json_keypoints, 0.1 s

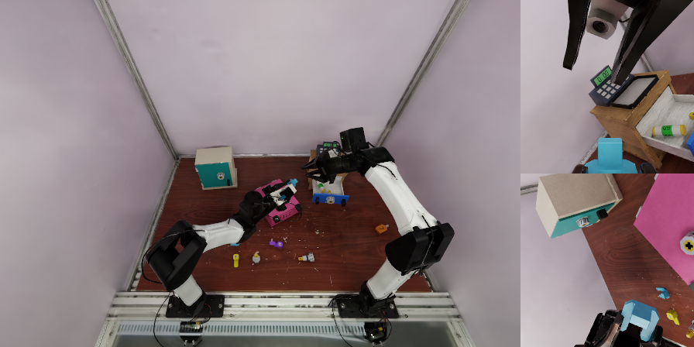R 382 -102 299, 30 75 -58, -39 -46 -80, 29. L 352 -40 248, 67 -74 5, -62 -59 -52, 32. Camera -112 59 873, 64 1 -77, 0 -100 -2
{"right": {"points": [345.8, -192.2, 369.0, 391.7, -90.5, 318.4, 372.4, -113.2, 279.2]}, "left": {"points": [271.8, 49.0, 242.4, 335.5, -55.6, 234.3, 367.8, -25.1, 261.4]}}

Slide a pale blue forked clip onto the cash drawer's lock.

{"right": {"points": [312.7, -189.3, 370.4, 357.1, -74.3, 348.9, 338.3, -101.0, 285.6]}, "left": {"points": [241.2, 68.0, 256.4, 306.8, -32.9, 258.1, 322.5, -20.7, 260.6]}}
